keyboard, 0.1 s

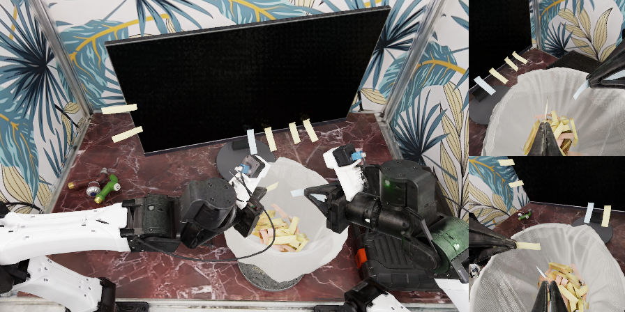R 151 541 361, -70 41 59, 70 24 67, 4. L 54 549 368, 69 35 64, 68 1 -74, 1. Camera 867, 0 76 65, 100 0 0

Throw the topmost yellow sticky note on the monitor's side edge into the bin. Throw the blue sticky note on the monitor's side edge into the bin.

R> z24 L> a2 r1 w1 z27
